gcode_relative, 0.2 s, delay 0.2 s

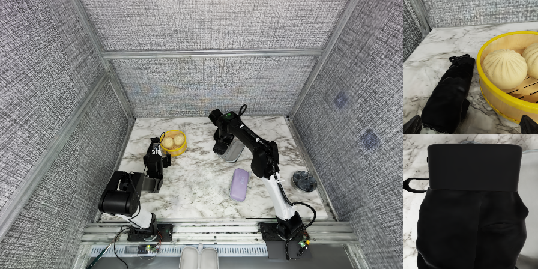R 445 -62 101, 23 -7 -97, -48 -88 -5, 51. L 380 317 84, 91 20 -35, 16 -98 -14, 92. Camera -144 50 885, 64 2 -77, 0 -100 -2

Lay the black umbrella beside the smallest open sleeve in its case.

T1 G91 G1 X1.6 Y-1.1 Z-0.5 A0.1 B-0.2 C-0.6 S40.0
